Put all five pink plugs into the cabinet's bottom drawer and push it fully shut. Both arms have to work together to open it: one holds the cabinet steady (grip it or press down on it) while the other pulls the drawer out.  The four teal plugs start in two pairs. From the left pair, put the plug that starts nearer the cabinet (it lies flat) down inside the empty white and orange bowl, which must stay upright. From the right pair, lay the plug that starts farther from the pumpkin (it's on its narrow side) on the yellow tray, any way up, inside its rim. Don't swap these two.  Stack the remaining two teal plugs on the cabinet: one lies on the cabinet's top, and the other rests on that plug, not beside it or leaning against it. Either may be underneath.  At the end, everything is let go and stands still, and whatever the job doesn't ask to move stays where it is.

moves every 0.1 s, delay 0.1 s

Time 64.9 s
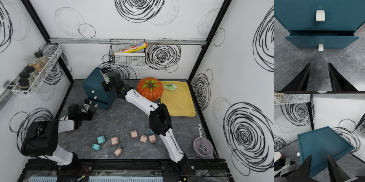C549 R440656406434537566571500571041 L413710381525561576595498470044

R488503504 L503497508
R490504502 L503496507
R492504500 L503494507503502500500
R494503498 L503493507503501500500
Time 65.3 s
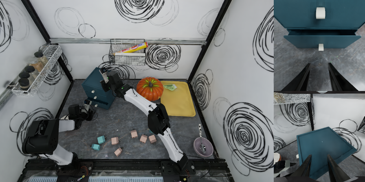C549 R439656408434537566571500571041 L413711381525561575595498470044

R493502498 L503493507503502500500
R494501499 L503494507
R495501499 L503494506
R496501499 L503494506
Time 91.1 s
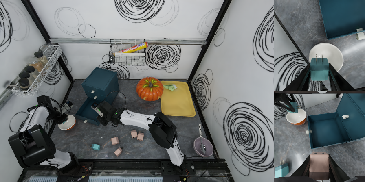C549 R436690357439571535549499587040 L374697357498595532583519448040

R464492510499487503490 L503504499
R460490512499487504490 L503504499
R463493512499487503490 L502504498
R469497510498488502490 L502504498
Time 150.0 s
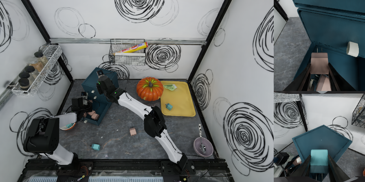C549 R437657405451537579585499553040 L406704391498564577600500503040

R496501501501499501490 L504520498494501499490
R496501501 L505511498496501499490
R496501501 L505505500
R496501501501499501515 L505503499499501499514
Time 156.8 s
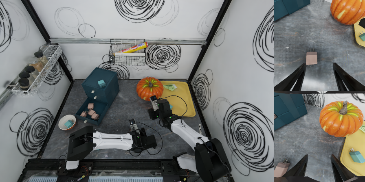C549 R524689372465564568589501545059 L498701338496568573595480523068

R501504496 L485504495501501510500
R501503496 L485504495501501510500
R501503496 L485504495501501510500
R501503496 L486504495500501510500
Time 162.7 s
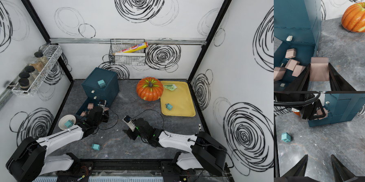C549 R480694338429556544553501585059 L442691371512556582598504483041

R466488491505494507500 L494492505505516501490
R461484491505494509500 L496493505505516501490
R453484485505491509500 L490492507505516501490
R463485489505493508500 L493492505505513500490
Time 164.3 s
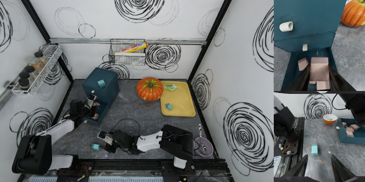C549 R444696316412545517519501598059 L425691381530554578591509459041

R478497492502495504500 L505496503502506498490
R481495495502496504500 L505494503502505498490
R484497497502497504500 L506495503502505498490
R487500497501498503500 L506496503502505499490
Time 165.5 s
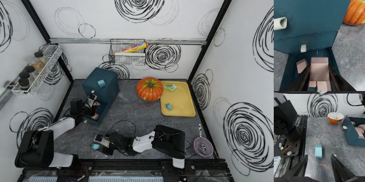C549 R440701313412546512514501599059 L425694383532556576590508456041

R491496499501499503500 L505494501502504498490
R491497500 L505494501502504498490
R491497500 L504495501502503499490
R491497500 L503496501
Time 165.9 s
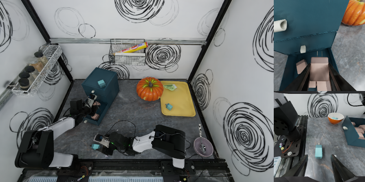C549 R440700313412546512514502599059 L425693383534555576589507455041

R491497500 L502498501
R491496500 L501498501
R492496500 L501498501
R494495500 L501498501
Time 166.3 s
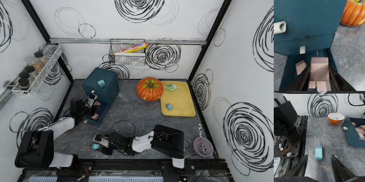C549 R439701314412546512514501599059 L426693383535555576588507454041

R495496499 L501498501
R496497499 L501498501
R496497499 L501498501
R496498499
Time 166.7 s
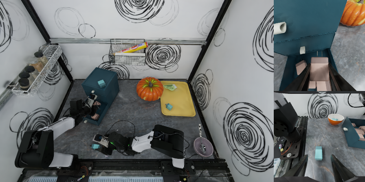C549 R438700314411545512514501599059 L426693383535555576588507454041

R496498499
R496498499
R496498499
R496498499
R496498500
R497498500
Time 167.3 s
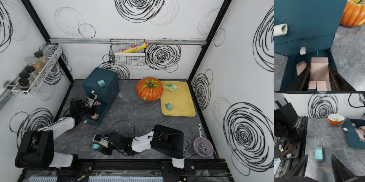C549 R438700313411545511513501599059 L426692383535554576588508454041

R498498500
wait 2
R496502501501500500493 L502506502498501500490
R494506501500500499493 L503511503496501500490
R488515502500500498495 L505524505492501500490
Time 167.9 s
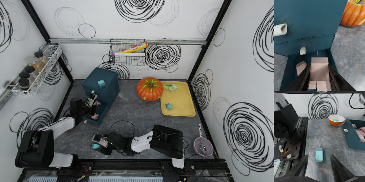C549 R437700313411544511513501599055 L426693384535555576588507454041

R483522502500500497500 L505535505489501500490
R484525502500500496500 L506540503488501500490
R487526502499500496500 L505540500488501500490
R493521502499501496500 L503532499490501500490
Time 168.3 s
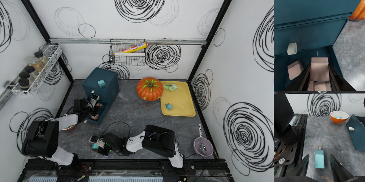C549 R432707314412547510512501599053 L427703385536563569588502452041

R496518502500501497500 L502525499492500500490
R499514501 L502518499494500500490
R500511501500501498500 L502514497495500500490
R500506502 L502510497497500500490
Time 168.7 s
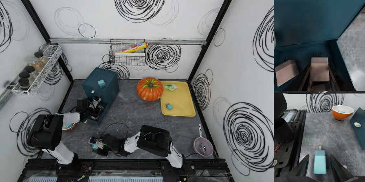C549 R430713314414550510512502599053 L427711386536568564588499452041

R500502503 L501507497
R500501503500501499460 L501506497498500500514
R501502502500501499460 L501506497498500500509
R502503502500501499465 L501497496500500500508
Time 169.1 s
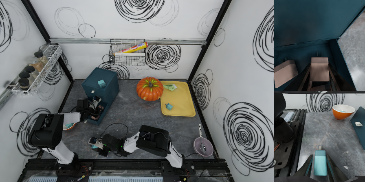C549 R430713314414550509512502599030 L427711386536568564588499452046

R502504502500501499475 L501489496502500500500
R502498502500501500475 L500475493506500499500
R503492502501501501475 L499461491511500499500
R503487502 L498457488512499499500
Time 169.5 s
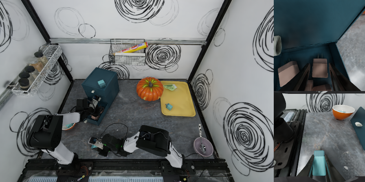C549 R430713314414550509512502599025 L427706387536565567588501452049

R503469506502502505490 L491462470513500498492
R504450510502503509490 L485468455513501497492
R507442519502505509490 L480485447510503496483
R510445527502507507490 L482496451508505496487
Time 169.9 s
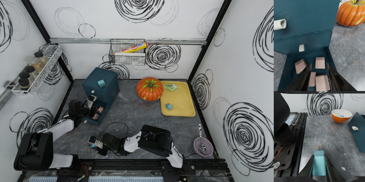C549 R429706314412546510512501599025 L424691379537551578588508453039

R514458532501508504490 L486508453505508496493
R513476527500507500490 L493512462501508496500
R513477529499508499490 L495510462502509496487
R512472532499508500490 L495511459502509495487
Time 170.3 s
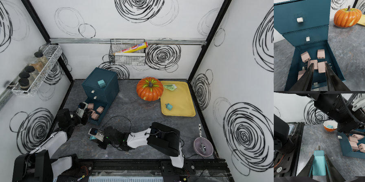C549 R431694322410540516518500598025 L417690367541543581587509451026

R512464538500510501490 L492517450501509494493
R510466532500508502490 L499517460498509495500
R511467531500508502490 L505518466498510494493
R512469532500509501490 L507520469497510494493
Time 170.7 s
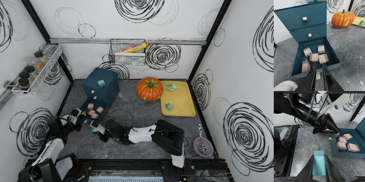C549 R433688331411540523524500597025 L412690358545537581585510449015

R514467537499510500490 L503523466497508493500
R513469531500509501490 L506520472496507494500
R513467531500509502490 L510521478496507493500
R514467531499509501490 L512523482495507493500
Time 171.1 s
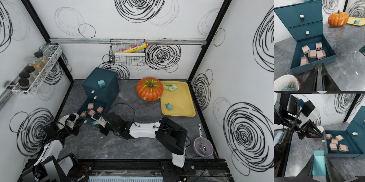C549 R434681340413539529531500595025 L410693352549535580582510444010

R516465537499510501490 L508526483495505492500
R515468531499509501490 L507521485496504494500
R516467531499509502490 L508519487497503494500
R516467530499510501490 L508517490498504495500
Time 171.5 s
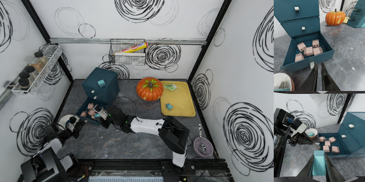C549 R436675350415539535537500593025 L410698350554535577581506441010

R517464535499511501490 L508520490497503494500
R515469529500509501490 L507516491497502495500
R517469531500510501490 L507513492498502496500
R518471531499510501490 L507511493498501496500
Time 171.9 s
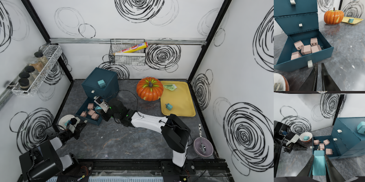C549 R438667358417537540543500590025 L410702349556535575579504439010

R518466536499511501490 L507513493497501495500
R516472530499510501490 L508511492497501495500
R516476531498510500490 L508510493496501495500
R517482532497510499490 L509510493496501495500
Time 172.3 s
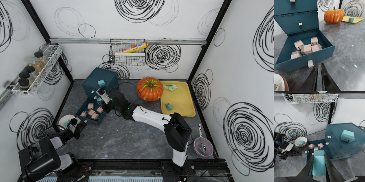C549 R441657367419534547550499587025 L410703350556534575579505439010

R517480537497511498490 L509512493495501494500
R516488531497510498490 L509512492495501494500
R515490531497510498490 L510511492495501494500
R514492531496510497490 L510510492495501494500
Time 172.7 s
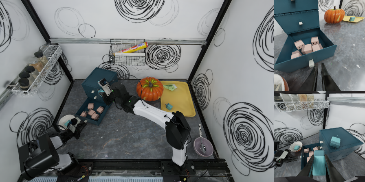C549 R443648377422532553556499583025 L409705351556534576579506439010

R513489535496510498490 L511511491495501494500
R514490531497510499490 L510511491494501494500
R512494528497509499490 L510510491494501494500
R507498524497507498490 L510509491494501494500
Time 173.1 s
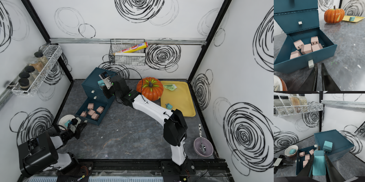C549 R445643385425532558561500579025 L410705351556534575579506438010

R504500522497506498490 L510509491494500494500
R505501521497506499490 L509509491494500494500
R507502518497506499490 L509510491494500494500
R507502515497506499490 L509510490494500494500
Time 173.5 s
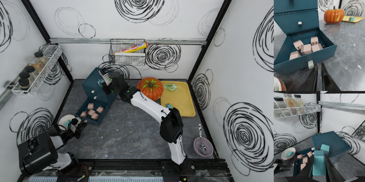C549 R443641390427532560563500578025 L410705351557533575579506438010

R506502513498505499490 L509510490494500494500
R504502513498505499490 L509510490494500494500
R503503513498504500490 L509511490494501494500
R502503514498504500490 L510511490493501494500
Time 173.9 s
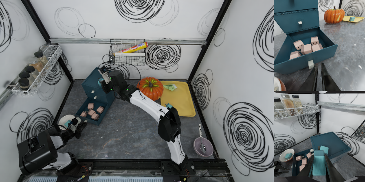C549 R442640392427532561564500577025 L410706351557533575579505439010

R504504512498504500490 L510510490494501494500
R506503510498504500490 L509508491494501495500
R508503508498504499490 L509508491495500495500
R509501508498504500490 L509508490494500495500
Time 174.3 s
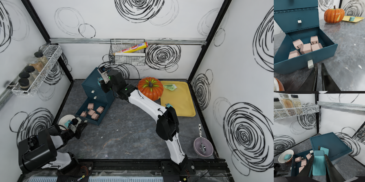C549 R441641394427532561564500577025 L410707351557534575579505438010

R509501508498504500490 L509508490494500495500
R509502508498504500490 L509508490494500495500
R508502507498504500490 L509509490494500495500
R508502507498504500490 L509508490494500495500
R508502507498504500490 L509509490494500495500
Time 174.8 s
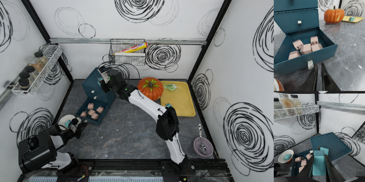C549 R441641394427532561564500577025 L410706352557533575578505438010

R508502507498504499490 L509509490494500495500
R508502507498504499490 L509509489494500495500
R508501507499503499490 L508509489493500494500
R506501506499503500490 L508509489493500494500
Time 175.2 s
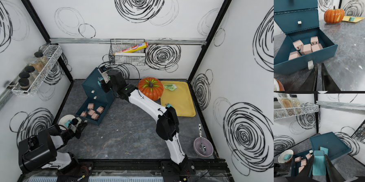C549 R442641394428532561565500576025 L410706352557533575578505438010

R506502505 L508509489493500494500
R505502505 L509509490494500495500
R505502505 L509509490494500495500
R505502505 L507508491494500495500
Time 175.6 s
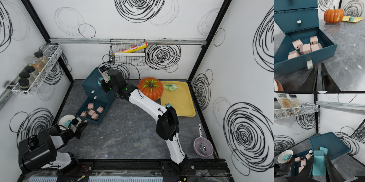C549 R442641395428532562565500576025 L411707351557533575578504438010

R505502505 L506506492495500496500
R505502505 L506506493495500496500
R505502504 L506506493496500496500
R503502503 L505505493496500496500
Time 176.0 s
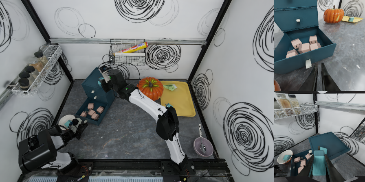C549 R442641395429532562566501575025 L411707351558534574579503438010

R502502501 L505505493496500496500
L505505493496500496500
L506505493496501496500
L506505493496501496500
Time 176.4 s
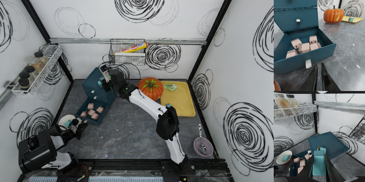C549 R443641396429532563567501574025 L411707351558534574579502438010

L506505494496501497500
L505504495497501497500
L505503495498500498500
L504503496
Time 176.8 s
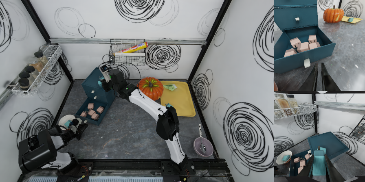C549 R443641396430532563567501574025 L411708350558534574579500438010

L504503496
L503502497
L503502497
L503502497
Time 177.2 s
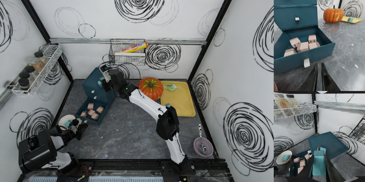C549 R443641396430532563567501574025 L412708350558534574579500438010

R497503503 L504502499
R493504507 L505502501
R485506516501500501490 L506503506
R478505523503500503490 L506504510
R478508524502500502490 L508505520497499499500
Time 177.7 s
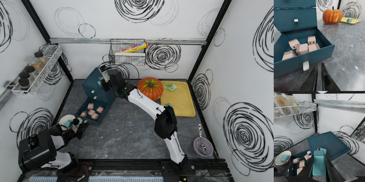C549 R440643398430533563567501574025 L413707351560533573577500437010

R482510521 L508503530498498500500
R489509513501500500490 L508500540499497501500
R494508506500500500490 L505496548501495501500
R497503502 L500494539502494502500
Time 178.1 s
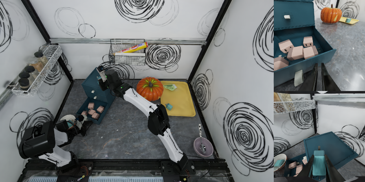C549 R435649404430533563567501574025 L419710358563535569575495434010

R497505502 L500495540502493502500
R497507502499500499490 L502495541502493501500
R497507502 L501498534501494501500
R497507502 L502498537501495501500
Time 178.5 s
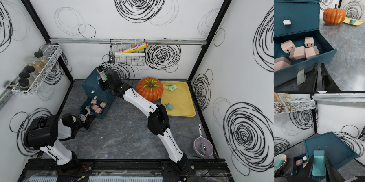C549 R435649404430533563567501574025 L422709369563535570575496434010

R497507502 L504498539501495501500
R497507502 L503499533501495501500
R497507502499500499515 L503498533501495501500
R497507502499500499515 L503499533500495501500
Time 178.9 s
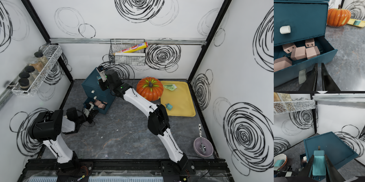C549 R435649404430533563567501574025 L424709379562535570576497435010

R498508501499500499514 L505500537500496501500
R499504500 L506501538500496501500
R502496497 L504503532499495501500
R506492494 L503505527498495501500
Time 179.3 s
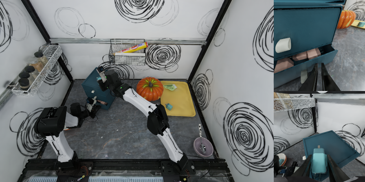C549 R435651405430534563567501574039 L427708390562534571576499434010

R513482486501500501509 L501505522498495500500
R521468478502499502509 L500505519498496500500
R520454480504499504505 L498505513498496500500
R520438479507499507514 L498505510498496501500
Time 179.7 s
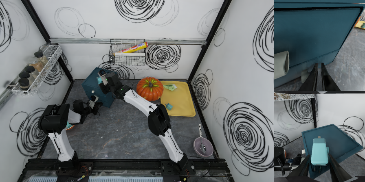C549 R438656402432540562568501574047 L429708396562534571576498435010

R521438478507499507514 L499504510498496501500
R519454479505499505516 L499504510498496501500
R515463483504499504509 L499504509499496501500
R509472489504499504505 L498504507499496501500
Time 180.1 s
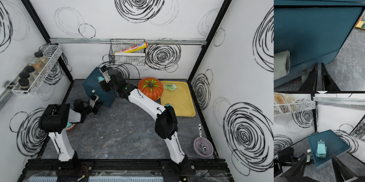C549 R443643397431535563568501574066 L430708397562534571576498435010

R506480492503499503500 L497504507499496501500
R504483494503499503500 L493500496500496501500
R504481494503499503500 L490497484500497501500
R503478494503499503500 L486489473500497501500
